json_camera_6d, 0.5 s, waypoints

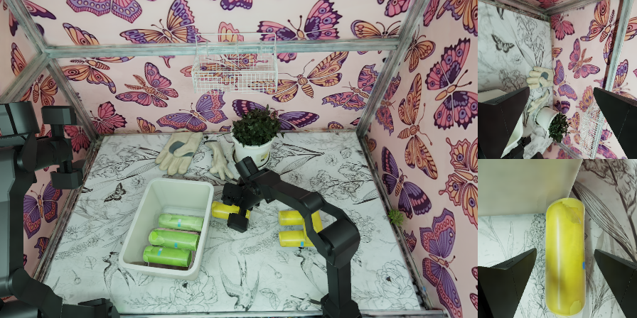R -21 173 947, -48 47 74, 20 -76 61, 75. L -393 -40 696, 1 -21 98, 1 -98 -21, 86. Camera 883, -1 -63 -77
{"right": {"position": [-0.021, 0.173, 0.947], "rotation": [-0.855, -0.444, -0.269, 0.203, -0.763, 0.614], "gripper": 0.075}, "left": {"position": [-0.393, -0.040, 0.696], "rotation": [-1.000, -0.010, 0.010, 0.007, -0.977, -0.214], "gripper": 0.086}}

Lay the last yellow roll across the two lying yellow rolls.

{"right": {"position": [-0.027, 0.181, 0.957], "rotation": [-0.855, -0.445, -0.266, 0.201, -0.758, 0.620], "gripper": 0.070}, "left": {"position": [-0.392, -0.040, 0.696], "rotation": [-1.000, -0.012, 0.011, 0.010, -0.977, -0.214], "gripper": 0.086}}
